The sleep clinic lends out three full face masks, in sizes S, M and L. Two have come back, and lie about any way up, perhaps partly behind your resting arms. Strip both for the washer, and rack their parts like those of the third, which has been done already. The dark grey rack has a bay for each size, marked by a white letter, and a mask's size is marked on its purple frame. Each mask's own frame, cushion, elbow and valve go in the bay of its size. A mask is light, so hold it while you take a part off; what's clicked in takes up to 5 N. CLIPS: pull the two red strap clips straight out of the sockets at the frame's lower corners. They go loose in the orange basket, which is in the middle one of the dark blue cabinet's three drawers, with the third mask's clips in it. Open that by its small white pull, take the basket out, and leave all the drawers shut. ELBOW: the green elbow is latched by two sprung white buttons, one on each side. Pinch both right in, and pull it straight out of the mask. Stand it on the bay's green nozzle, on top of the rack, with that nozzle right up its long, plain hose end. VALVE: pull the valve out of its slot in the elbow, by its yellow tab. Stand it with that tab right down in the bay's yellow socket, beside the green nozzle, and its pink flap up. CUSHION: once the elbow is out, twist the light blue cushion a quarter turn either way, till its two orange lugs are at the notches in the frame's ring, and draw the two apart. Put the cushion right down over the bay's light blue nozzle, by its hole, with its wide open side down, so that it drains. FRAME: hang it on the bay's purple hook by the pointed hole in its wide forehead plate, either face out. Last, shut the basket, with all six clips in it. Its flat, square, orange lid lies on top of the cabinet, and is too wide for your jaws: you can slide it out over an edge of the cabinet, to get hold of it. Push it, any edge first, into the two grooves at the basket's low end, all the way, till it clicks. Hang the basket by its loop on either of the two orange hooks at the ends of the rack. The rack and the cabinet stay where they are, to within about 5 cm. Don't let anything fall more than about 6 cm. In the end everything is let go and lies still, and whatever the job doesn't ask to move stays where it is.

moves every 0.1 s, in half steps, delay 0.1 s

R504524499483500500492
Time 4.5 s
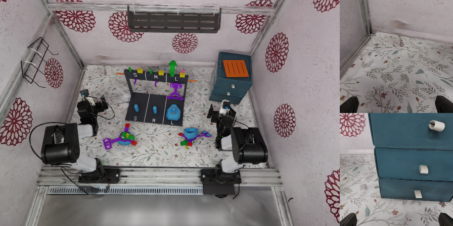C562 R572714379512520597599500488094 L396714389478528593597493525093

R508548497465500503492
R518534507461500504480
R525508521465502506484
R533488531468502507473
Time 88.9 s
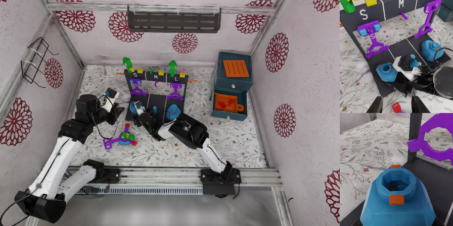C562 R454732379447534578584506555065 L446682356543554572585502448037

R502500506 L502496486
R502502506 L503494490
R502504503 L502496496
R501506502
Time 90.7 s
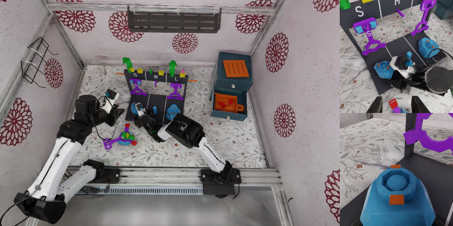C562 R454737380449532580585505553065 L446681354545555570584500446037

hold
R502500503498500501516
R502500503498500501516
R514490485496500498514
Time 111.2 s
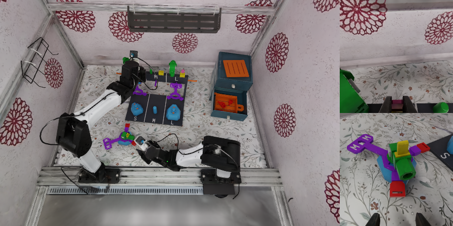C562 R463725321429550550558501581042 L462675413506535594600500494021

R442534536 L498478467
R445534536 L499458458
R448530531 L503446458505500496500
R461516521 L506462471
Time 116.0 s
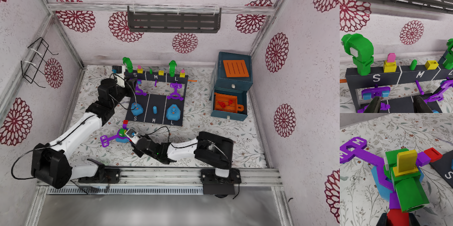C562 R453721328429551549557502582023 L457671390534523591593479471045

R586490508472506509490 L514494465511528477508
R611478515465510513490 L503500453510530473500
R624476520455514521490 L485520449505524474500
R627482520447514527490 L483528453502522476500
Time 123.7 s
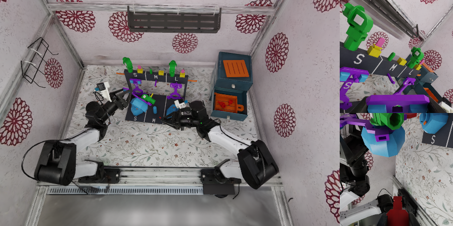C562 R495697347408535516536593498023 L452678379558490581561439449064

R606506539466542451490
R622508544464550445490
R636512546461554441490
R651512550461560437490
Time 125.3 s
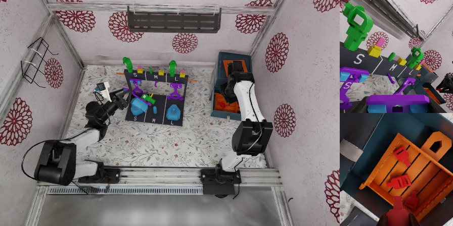C562 R579697382517595525542516411023 L452678379558490581561439449064

R552582509491516482490
R536592495488512487490
R529592489486510491490
R525564494490510493490
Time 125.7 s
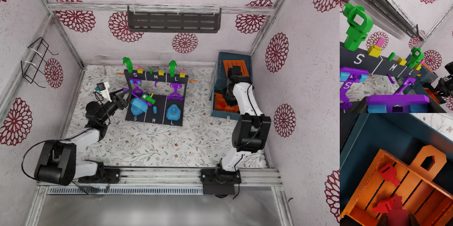C562 R585708382523595520538510408023 L452678379558490581561439449064

R522538496492510493490
R521516502496508491490
R519514498494508492490
R519514496494508492490
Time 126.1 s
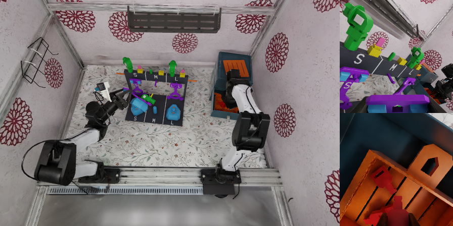C562 R585713382523595519538509408023 L452678379558490581561439450064

R518516494492508493490
R515514494492508493490
R511510494495506496490
R505502496
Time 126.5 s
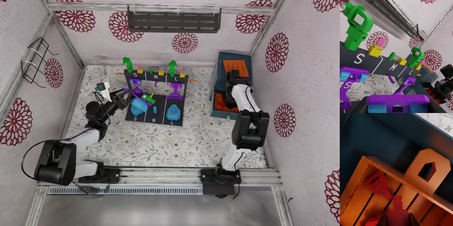C562 R587715381526595516536506407023 L452678379558490581561439450064

R502496496
R500496497
hold
hold
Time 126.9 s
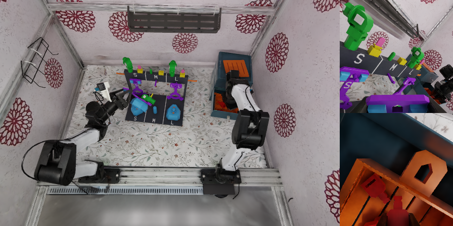C562 R588715381527595514534504406023 L452678379558490581561439450064

R498496501
R500496503
R498496504
R498496504
R498496504
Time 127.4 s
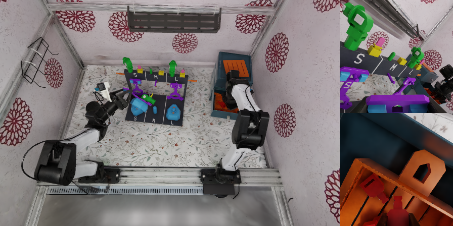C562 R588715381527595514534504406023 L452678379558490581561439450064

hold
hold
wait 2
R498502487494500499514 L502536496470498497490
R497504475488500501514 L505574494441498494490
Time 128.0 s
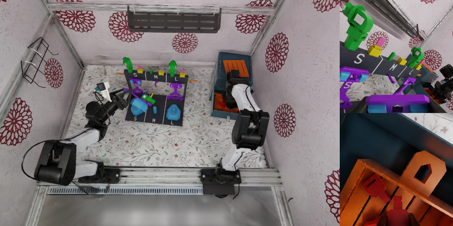C562 R588715381527595514534504406023 L452679379558491581561438450064

R493478470487500500513 L506578485420496490490
R489448471488498501500 L509566476415496486490
R475408486500494497500 L510548470412492483490
R462384493509490496500 L508546464410490482490
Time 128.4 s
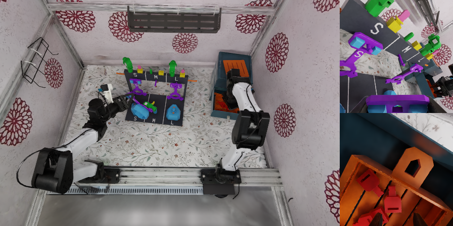C562 R587711379527596510534501406036 L453688377557516580558423474064

R435404479509480496500 L509550458402488483490
R419428461506474495500 L508552454398488481490
R410458442502470493500 L511552447396486480490
R409476438500466493500 L513552443394486481490
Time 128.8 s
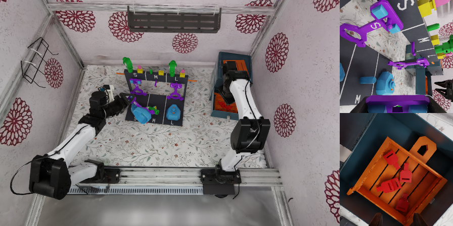C562 R577696378526594520545506411036 L455692374556543571551415511064

R431488444498472491500 L518560437391486484490
R451490454498476491500 L523562431388488483490
R450484453503470488500 L526560424388486483490
R434480444505462486500 L529558419388486483490
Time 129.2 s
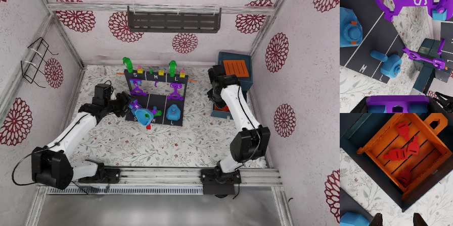C562 R563693372525594525559506420036 L457698370555568550543427553064

R408468429511444484500 L531554415388486486490
R392460421516432485500 L533552411389486488490
R392458415521426485500 L535548407387484489490
R394460414522424483500 L536544401387484492490
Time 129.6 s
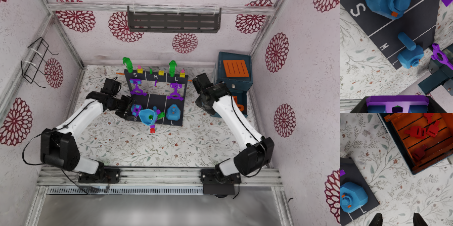C562 R546687361519590538581508442036 L461707363555582518535458584064

R414470427521434485500 L537540398384482494490
R430480440519444486500 L537534395383482497490
R451486461519458486505 L535532397386482500490
R463486477522466489505 L537528398390484502490
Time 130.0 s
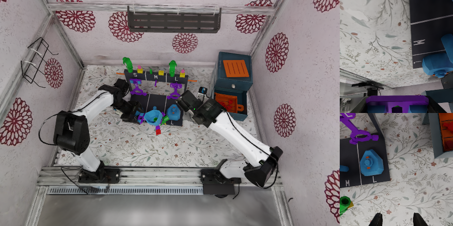C562 R529682348506585552597508476037 L466717355555582484527501596064

R447484472527458490500 L530520410404486504490
R429482458533448491500 L525512419418488504490
R413490443533440491500 L514494435438490501490
R411498437533440491500 L508480447454492499490
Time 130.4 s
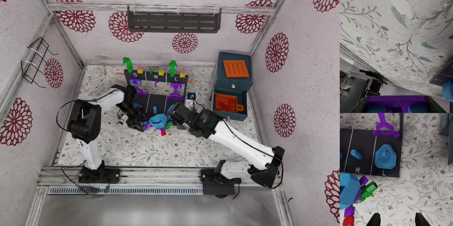C562 R519680341496580560600504502040 L470725347553574459522534591064

R425502456532456493500 L505472454464492499490
R437500475532468499500 L505472459469494498490
R441514481532474499500 L503474458469494498490
R437530475531472495500 L503474458470496497490
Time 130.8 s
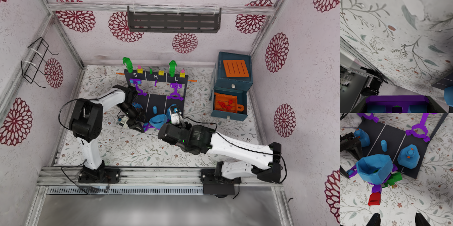C562 R507681331482572567596498528040 L470725346554572456521539590064

R442550466526472488500 L503478460472496499490
R451560467522476486500 L499482466477498499490
R469542485517486490500 L497488472481498502490
R483522498512494496500 L496492481487500502490
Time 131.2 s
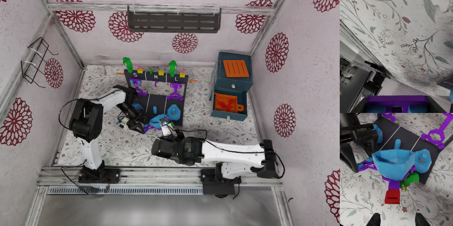C562 R499689325477567570590488542040 L471722343556567452520545587064

R492502506510498503500 L495498486490500503490
R495500506508500501500 L497500492
R498502504507500500500 L498502497
R500504503506500501500
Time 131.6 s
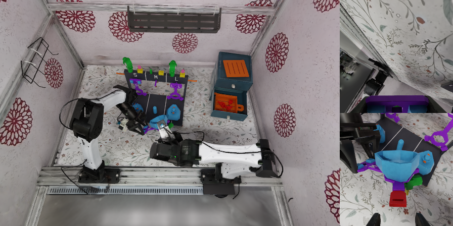C562 R497690325476566572589486543040 L471722341556565448519550584064

R500506503
R500504500
hold
hold
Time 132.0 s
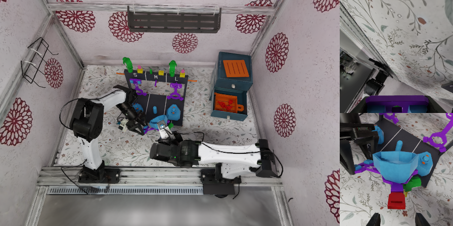C562 R497691325476564573589485542041 L471722340556565448519551584064

hold
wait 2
R488508517505498506500
R474516532511498512500
R481532539512500509500
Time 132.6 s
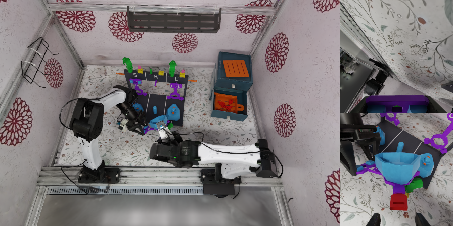C562 R496692325475563573589485543041 L471722340556565448519551584064

R492536543509504506500
R494522529506504505500
R493508518505502504500
R490498510
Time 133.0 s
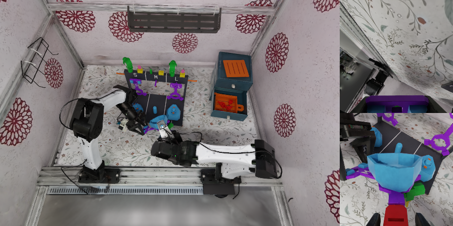C562 R496698330475560576590484542041 L471722340556565448519551584064

R493500508
R496502505
R499504506
R499506506
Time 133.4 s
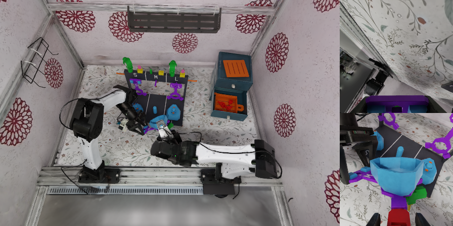C562 R495697330473558577590486542041 L471722340556565448519551584064

R501506504
R500504503499502498460
R500502500499500498460
R500500500497500500478
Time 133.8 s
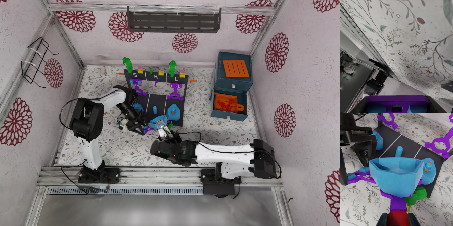C562 R495697331474558577590485541023 L471722341556565448520550584064

R500500500498500501478
R500500500498500501478
R498494497 L490512510503496508490
R495488494501498504490 L481524522508494514490
R498484494 L476528525508494517490
R501480492 L473534527507492520490
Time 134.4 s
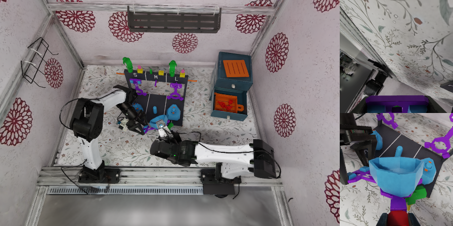C562 R495698331475559577590484541023 L471722341555566449519549585064

R504472485501500504490 L475530523505492516490
R509464478502502506490 L479524515504494515490
R504452472503500510490 L486516508502496509490
R499442468502498513490 L491508504499496506490
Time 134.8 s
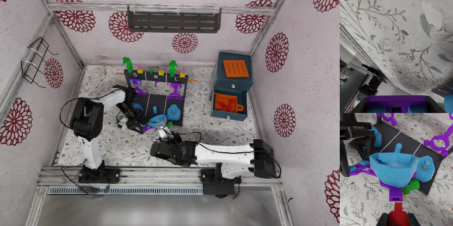C562 R496697329476560577589483542023 L469725344552570452515548587064

R498450477502500513490 L492506503
R500462487503502510490 L492506503
R504474495502502506490 L492506503
R504476495502502506490 L496504501
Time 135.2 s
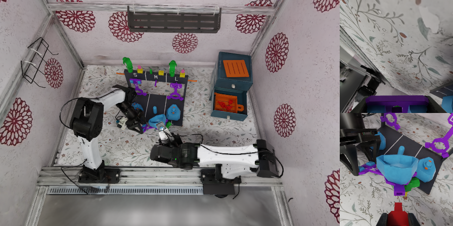C562 R496694327473559576589485542023 L468726345552571453514548587064

R502476496502500506490
R499474496503500508490
R499476496503500508490
R499484498502500506490
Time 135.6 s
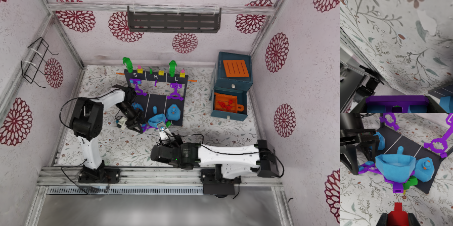C562 R496692326473558577590486542023 L468726345552571453512548587064

R500492500
hold
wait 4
R520508503486486488490
R538514504473470473490
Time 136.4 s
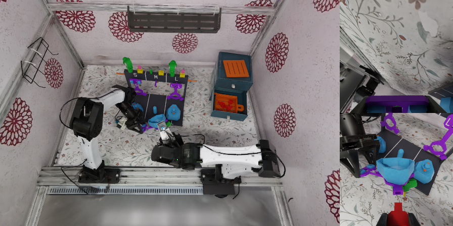C562 R496691326472557577590487542023 L468726345552571453512548587064

R564504520464464472490
R577496530463462473490
R577496530464460475490
R571502525465458476490
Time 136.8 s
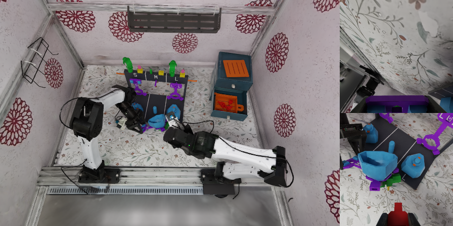C562 R508687334473569567586486549023 L468726345552571453512548587064

R563514521465454476490
R559520519466454478490
R555520521468454481490
R553522525468454484490
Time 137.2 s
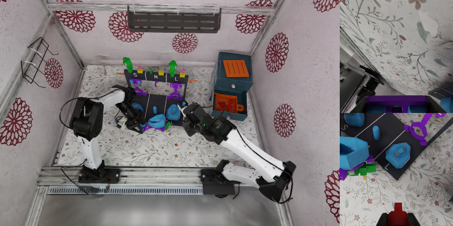C562 R523686343476580555581485557023 L468726345552571453512548587064

R556528535468454487490
R561530542467454489490
R570530550470456493490
R577528557472456496490
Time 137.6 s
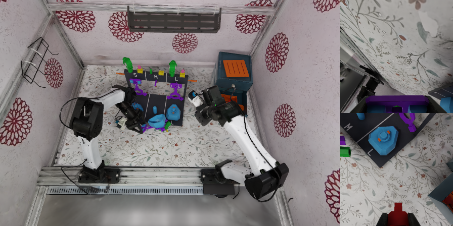C562 R538688353480589542574486565023 L468726345552571453512548587064

R589530563473458497490
R597530567476460501490
R604528573482464503490
R607526580488468504490
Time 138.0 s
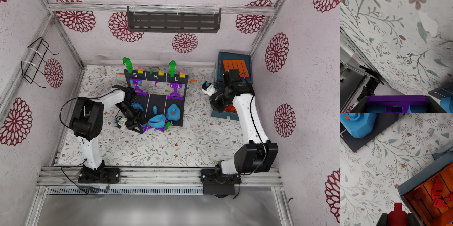C562 R558691367483594530568489572023 L468726345552571453512548587064

R586540573495472506490
R566554566499476508490
R522578536497480510490
R493588525498482511490
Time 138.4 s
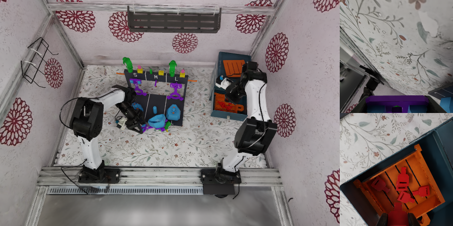C562 R577697379485596526564489576023 L468726345552571453512548587064

R474594505494486515490
R469600488488488517490
R468576491490490517490
R471550494494492515490
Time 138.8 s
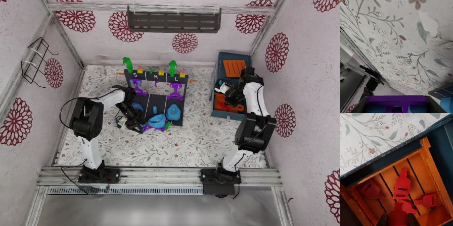C562 R578708380485596523561491579023 L468726345552571453512548587064

R473530500496492515490
R473524497496492515490
R472526493495492516490
R472526493494494515490
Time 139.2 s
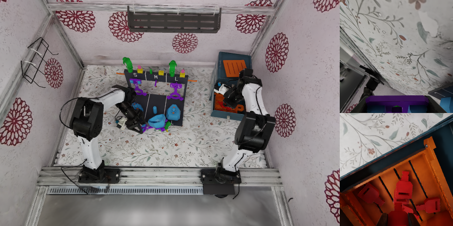C562 R577710380484596523561491579023 L468726345552571453512548587064

R477524492494494515490
R481518494496496511490
R489508496498498507490
R495504496
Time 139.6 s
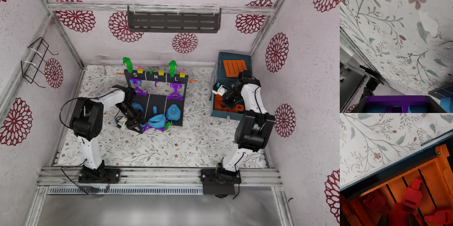C562 R575712380478595521559495581023 L468726345552571453512548587064

R499504496
hold
hold
hold
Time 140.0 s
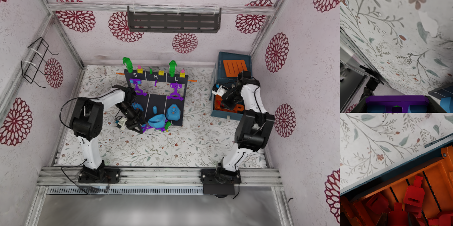C562 R574713379477595520559497581023 L468726345552571453512548587064

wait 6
R499498488494500499514 L503496508525516494490
R498500477488500501514 L508494514548530487490
R500472473490500503512 L510480517570542480490
R503444473491500504500 L514462519585548477490
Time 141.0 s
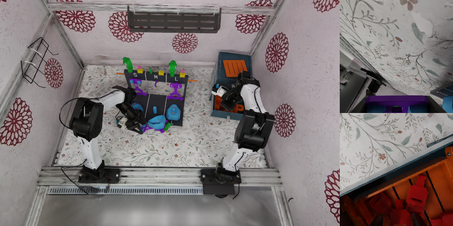C562 R574713378477596518559499581035 L468727345551573455519541589063

R494404495502500506500 L515452524594552475490
R481376512512496506500 L517452527595552477490
R462396506513494510500 L517456530596550478490
R445426493510492513500 L519456533598550477490
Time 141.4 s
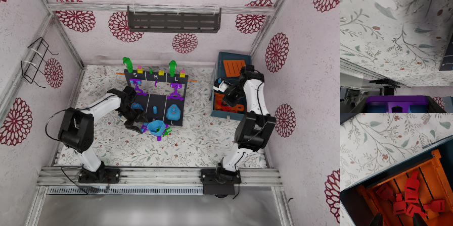C562 R573700379476595520558498581035 L470721345552581473544501590063

R431458481504492519505 L521454535601548478490
R428464484504494522505 L523448538602548477490
R409458478507492527500 L527444540605546477490
R387456469505488531500 L528438541605546477490
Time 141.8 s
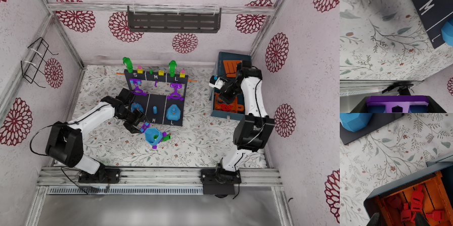C562 R564695378469593520554500584040 L472715344557581493561463570063

R371452457506484535505 L531434542608544477490
R368448453506482538505 L532428543609544476490
R369446441503482540500 L535424541612542477490
R364444434501480542500 L535418541614540475490
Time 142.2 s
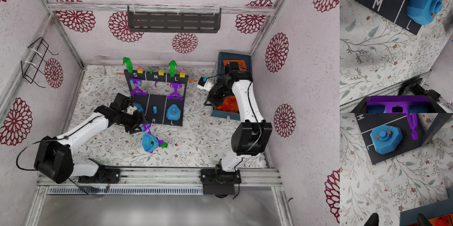C562 R545691371455588515544507590044 L475710344566574511568435533063

R369444428498478541505 L537412537617540476490
R377444425497480542505 L536406535618538475490
R388446416495478541505 L538398531618538475490
R394448407494476539500 L540392527620536473490
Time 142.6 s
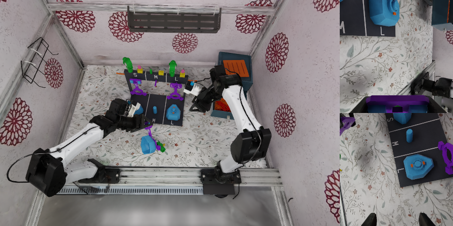C562 R526686360440580506530515594049 L478705344575561525565425488063

R414452417495478534500 L542386519623536474490
R432456431496482528500 L541382515624536473490
R460466460498492521500 L539376509624534473490
R478476481501498514500 L536370505626532471490
